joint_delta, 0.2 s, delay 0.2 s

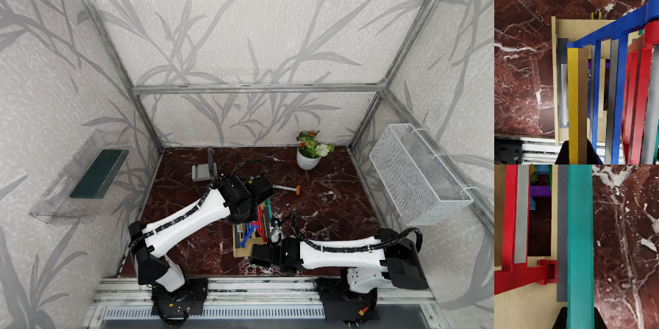R joints 80 86 55 -51 28 74, 125 -46 94, 49 4 -87, 7 -100 -1, 16. L joints -57 91 94 -86 -12 -61, 192 73 225, 25 1 -97, 8 -100 1, 9. Camera -119 46 888, 64 1 -77, 0 -100 -1

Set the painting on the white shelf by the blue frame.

R500500500500500500492 L501499494501502502491
